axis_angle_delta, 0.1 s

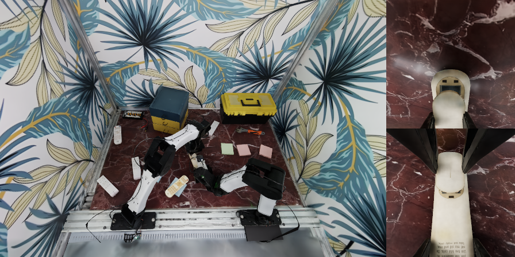R 262 -14 15, 75 25 -61, 33 -94 1, 44. L 342 14 48, -2 2 -100, 33 -94 -3, 28. Camera -113 76 901, 60 -6 -80, -3 -100 5

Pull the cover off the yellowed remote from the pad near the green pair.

right position: 0.1 0.0 0.2; rotation: -0.01 -0.10 -0.99 0.3; gripper: 0.0
left position: 0.2 -0.1 0.8; rotation: -0.59 -0.81 0.00 1.4; gripper: 2.1
